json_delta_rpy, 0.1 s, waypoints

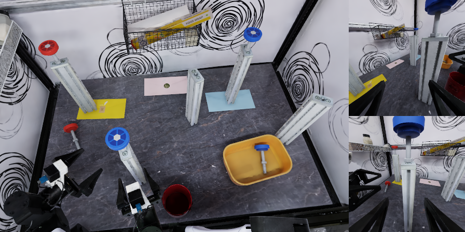R 169 128 248, 92 38 3, 38 -92 -2, 69. L 222 268 236, 73 -68 2, -68 -73 -5, 89. Camera 15 4 865, 50 1 -87, -1 -100 -1

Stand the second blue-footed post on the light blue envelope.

{"right": {"position": {"x": 1.5, "y": -2.5, "z": -14.4}, "rotation": {"roll": -0.6, "pitch": 0.0, "yaw": -0.2}, "grip": 0.74}, "left": {"position": {"x": -0.2, "y": 6.5, "z": -6.0}, "rotation": {"roll": -1.5, "pitch": 1.8, "yaw": 0.9}, "grip": 0.97}}
